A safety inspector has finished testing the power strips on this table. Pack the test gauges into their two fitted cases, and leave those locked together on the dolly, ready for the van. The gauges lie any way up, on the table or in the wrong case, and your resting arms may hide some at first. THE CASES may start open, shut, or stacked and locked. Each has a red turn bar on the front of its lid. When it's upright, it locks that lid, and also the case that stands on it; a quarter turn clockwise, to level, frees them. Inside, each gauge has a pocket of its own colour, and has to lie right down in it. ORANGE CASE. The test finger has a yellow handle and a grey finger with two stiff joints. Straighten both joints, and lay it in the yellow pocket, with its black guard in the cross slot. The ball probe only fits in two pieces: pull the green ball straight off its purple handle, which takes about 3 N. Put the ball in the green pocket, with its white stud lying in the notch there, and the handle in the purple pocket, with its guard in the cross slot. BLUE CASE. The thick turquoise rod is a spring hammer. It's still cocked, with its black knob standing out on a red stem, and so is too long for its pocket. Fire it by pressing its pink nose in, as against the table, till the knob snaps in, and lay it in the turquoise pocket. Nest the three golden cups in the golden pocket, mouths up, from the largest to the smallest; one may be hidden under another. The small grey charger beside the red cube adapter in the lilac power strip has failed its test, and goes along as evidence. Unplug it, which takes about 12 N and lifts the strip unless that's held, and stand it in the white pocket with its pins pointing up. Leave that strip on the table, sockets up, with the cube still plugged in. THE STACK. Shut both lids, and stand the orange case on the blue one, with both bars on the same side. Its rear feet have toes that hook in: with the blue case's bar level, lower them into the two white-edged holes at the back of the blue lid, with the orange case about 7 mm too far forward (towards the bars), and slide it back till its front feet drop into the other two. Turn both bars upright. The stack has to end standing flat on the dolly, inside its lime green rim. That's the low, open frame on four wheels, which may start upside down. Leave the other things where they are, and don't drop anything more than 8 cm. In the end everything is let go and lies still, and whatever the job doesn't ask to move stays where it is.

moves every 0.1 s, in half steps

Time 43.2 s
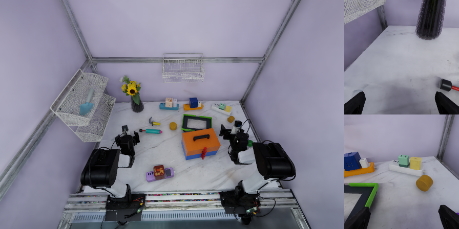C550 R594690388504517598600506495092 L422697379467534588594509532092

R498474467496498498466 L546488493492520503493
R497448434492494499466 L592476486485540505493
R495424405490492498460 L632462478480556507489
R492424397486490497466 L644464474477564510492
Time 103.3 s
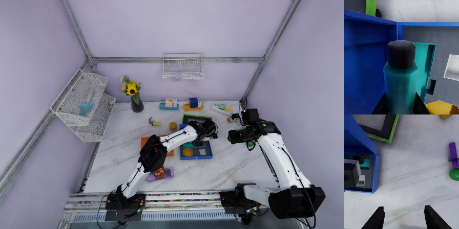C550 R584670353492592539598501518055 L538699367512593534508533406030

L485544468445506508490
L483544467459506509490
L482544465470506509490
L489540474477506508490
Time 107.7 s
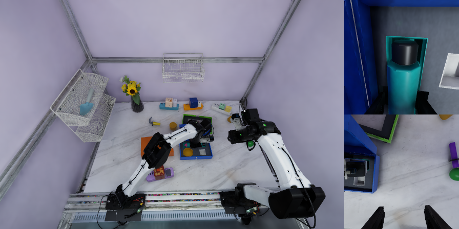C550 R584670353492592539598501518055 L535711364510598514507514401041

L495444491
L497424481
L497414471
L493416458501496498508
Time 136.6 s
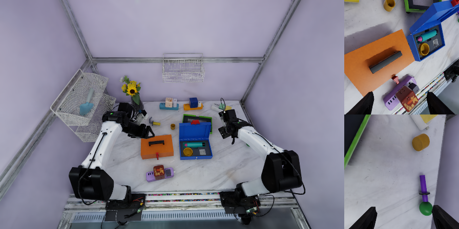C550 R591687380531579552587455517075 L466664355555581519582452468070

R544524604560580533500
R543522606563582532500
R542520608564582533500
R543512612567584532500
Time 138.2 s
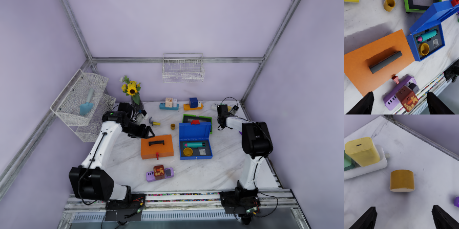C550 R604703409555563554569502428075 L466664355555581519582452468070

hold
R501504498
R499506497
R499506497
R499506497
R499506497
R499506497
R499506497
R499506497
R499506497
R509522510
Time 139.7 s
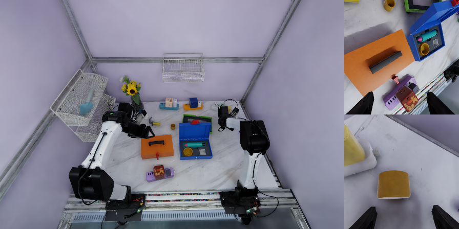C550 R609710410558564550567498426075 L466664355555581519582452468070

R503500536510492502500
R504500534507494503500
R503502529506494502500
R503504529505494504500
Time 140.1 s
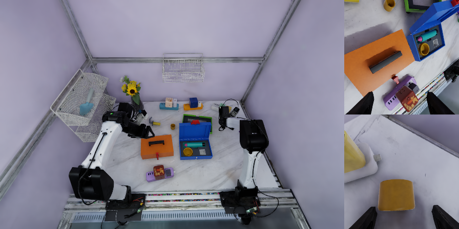C550 R610712413558563552568499426075 L466664355555581519582452468070

R501504524505494504500
R500504526505494504500
R499502523506494502500
R496498520506494502500
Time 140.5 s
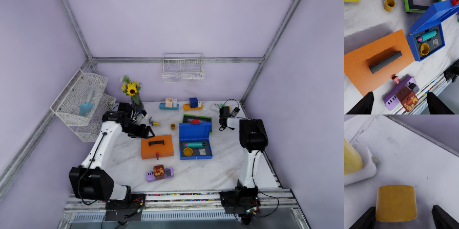C550 R612713414557563552568499427075 L466664355555581519582452468070

R493494517506494502500
R491494516505494504500
R492494514503496503500
R492496514503496503500
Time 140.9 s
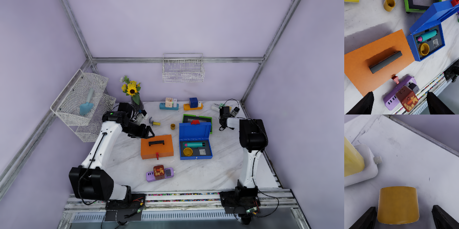C550 R612713415557563553568500427075 L466664355555581519582452468070

R493496512
R495498507
R497502503
hold
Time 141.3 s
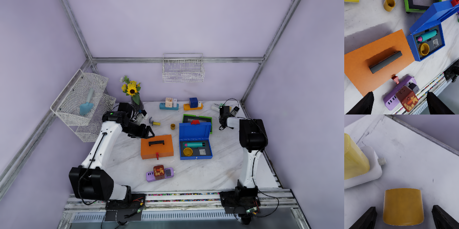C550 R611713416555563554569501428075 L466664355555581519582452468070

hold
hold
hold
hold
R500498500500500500460
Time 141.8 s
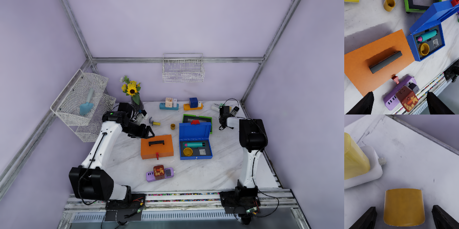C550 R611713416555563554569501428066 L466664355555581519582452468070

R500498500500500500460
R500498500500500500473
R500498500500500500486
R500498500500500500486
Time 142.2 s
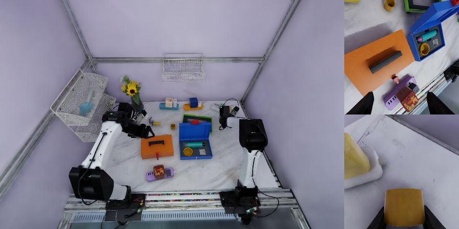C550 R611713416555563554569501428045 L466664355555581519582452468070

R500498500500500500486
R491468490 L544492498494506489500
R482436482 L588486495490512477500
R463416457507486499490 L628478494486518466500
R450396437514472497490 L646472497484522461500
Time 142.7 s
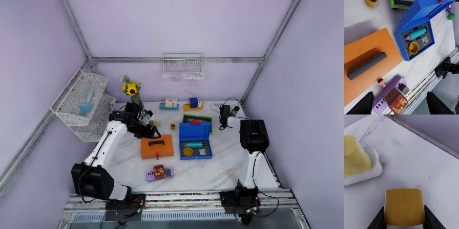C550 R609709412554564555571500430045 L478664353563577511575443466070

R430398413525454497490 L646466501482518458500
R418410409531442498490 L646460503483518456500
R411422410535432499490 L604466505488512465500
R407424417538428498490 L562472508495506476500
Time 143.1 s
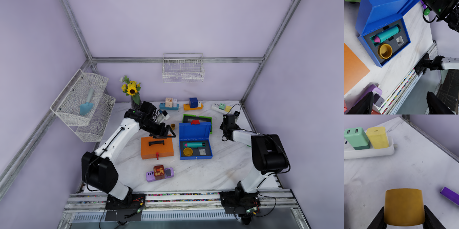C550 R599699394537558573587505451045 L497662351575566498561429466070

R402416421542426498490 L529478509499500487500
R399412420544424498490 L516482509501500492500
R397414413542422498490 L512486507
R397418408540422497490 L511488505
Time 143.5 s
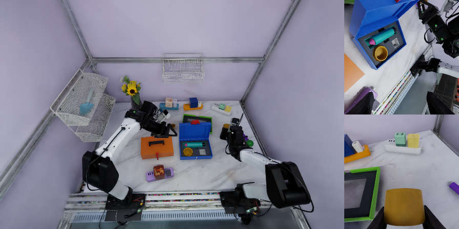C550 R586688380508543590598511486045 L498660352578563498559426467070

R395424403538422496490 L510490506
R393432398536422497490 L507494505
R391446397532422496490 L503500503
R388464398526422493490
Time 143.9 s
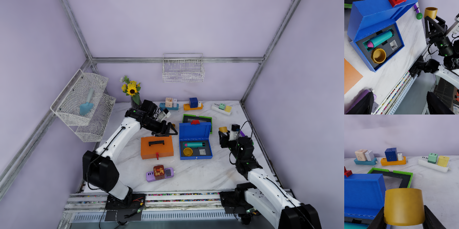C550 R573673366475522595597509523045 L499659353579562499558426467070

R380484408523420492490
R376494417521420491490
R370498432521422491490
R366494443526424493490
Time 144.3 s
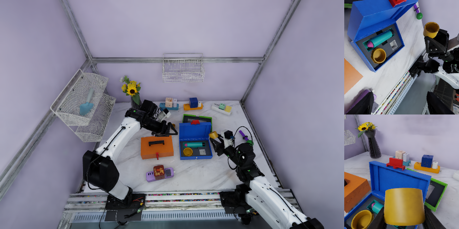C550 R554670356442514580581501558045 L499659353579562499558426467070

R359486460532426496490
R358480472537426500490
R356470482544428503490
R354446488553428508490
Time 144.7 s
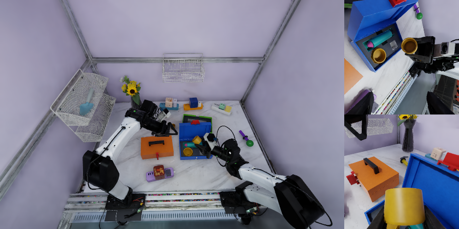C550 R531679354418517554554497584045 L499659353579562499558426467070

R350420491559426515490
R352412492562426519490
R403428484548446515490
R451450476534466512490
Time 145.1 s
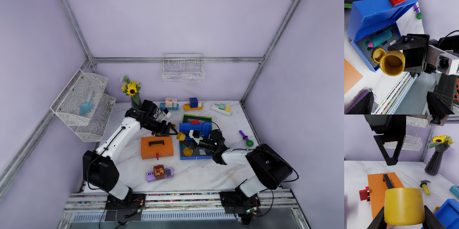C550 R510672357404504528527480594045 L499659353579562499558426467070

R489466469520482508490
R496476477513490505490
R497484481507494503490
R498486484505494504490
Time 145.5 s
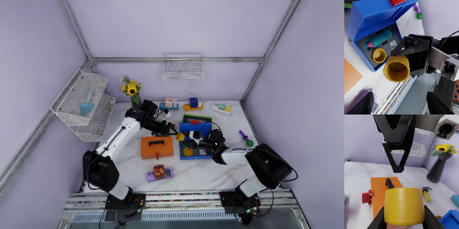C550 R509670355403501524523476594045 L499659353579562499558426467070

R500488485505496504490
R502490490
R501496492
R502500494
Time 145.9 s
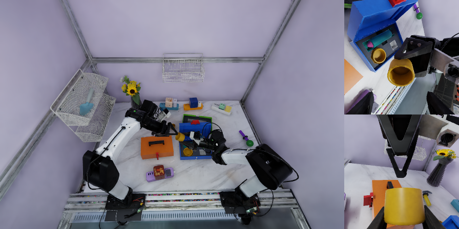C550 R509668354403498523522473594045 L499659353579562499558426466070

R502504496
R502504501
hold
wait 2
L515512500501502503500
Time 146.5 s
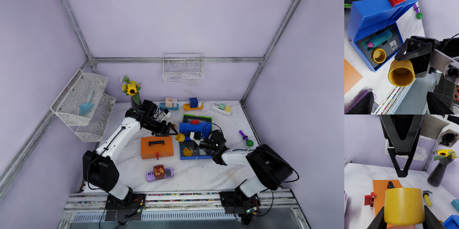C550 R509668353403499522522473594045 L499659353579562499558426466070

L529520499
L535528499503502503500
L526528504
L518530509
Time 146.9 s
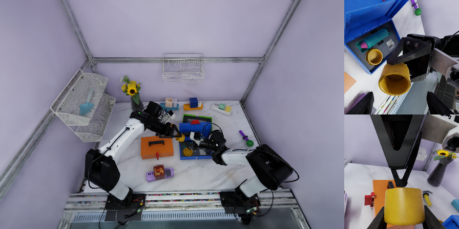C550 R509668353403499522522473594045 L505661351578562496557426463070

L514528512498494504500
L513526510498494504500
L514526508
L512526507
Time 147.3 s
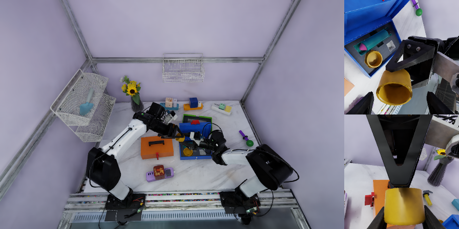C550 R509668353403499522522474594045 L507663352578563496557427463070

L512526507
L508524507
L503520508
L500516506
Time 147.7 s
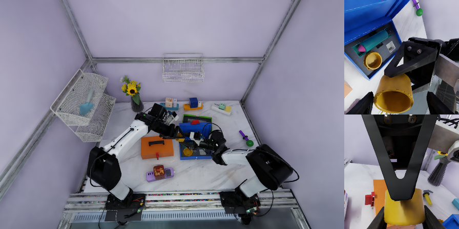C550 R509669353403499522522474594045 L509665352578563497557427463070

L500514506
L498516506
L498516506
L497512503
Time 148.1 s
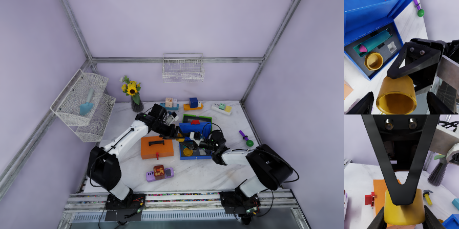C550 R509669353403499522522474594045 L509666352577563497558427464070

L498506504
hold
hold
hold
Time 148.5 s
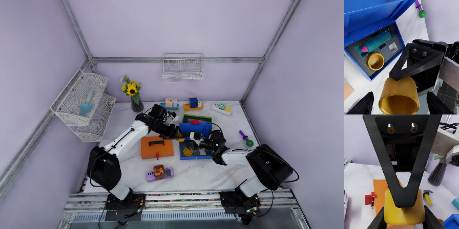C550 R509669353403499522522474594045 L509666353577564498559427465070

hold
hold
L498502499500502500461
L499502497500502500461
L499500497500502500478
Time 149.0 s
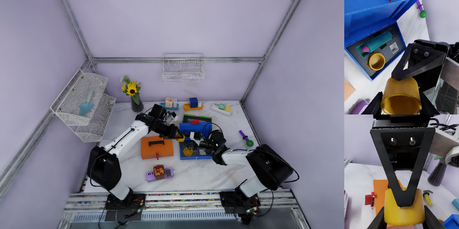C550 R509668353403499522522474594045 L509667353577564499560428465046

L502498496501502498486
L502498496501502498486
L502498496501502498486
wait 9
R500500500500500500516
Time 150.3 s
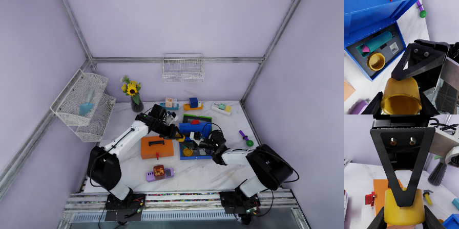C550 R509669353403499522522474594046 L509667353577564498559428465046

R500498500500500500516
R525500493500500500513
R550500488 L498496504
R581504481491508494500 L506514500504502521490
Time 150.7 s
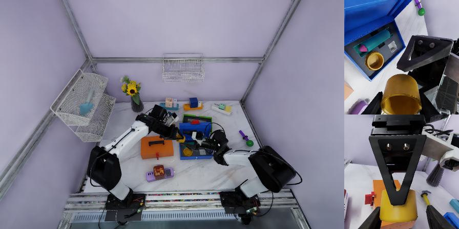C550 R513667353403498523523473594060 L509667352577563497558427463046

R602514477483514489500 L516534493507508542490
R610522480465528479500 L522552489511514563490
R608536484451536471500 L520570493514514577490
R609558486434544465500 L507582494517512587490
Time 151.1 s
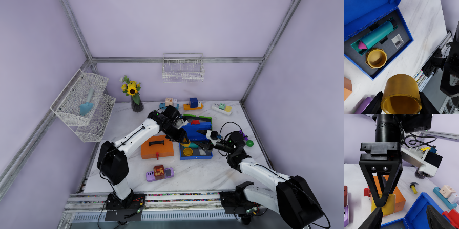C550 R531659350407502538536476590060 L517673348559580493568445452046

R613580492423550460500 L498584495520510590490
R617586498417556460500 L491580496520510590490
R621586495417556460500 L487576499520510588490
R624586488417556460500 L487570512518506577490
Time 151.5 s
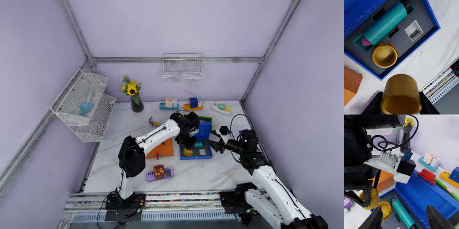C550 R549661352424528558559494581060 L523684344526597495576477440046

R625580480419556461500 L485564522517504565490
R624574471423554462500 L486556535512498546490
R624566466424554465500 L491548544509494532490
R585560467441536474500 L487552538509492521490
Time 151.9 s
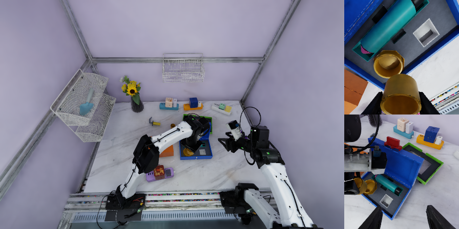C550 R569664352449556566581504559060 L526692346508600498576493436046

R547556469457518483500 L485558531507492516490
R517550470472504489500 L482546523505492513490
R507534477483500493500 L483534521506492511490
R504524484489498495500 L485524522506492511490
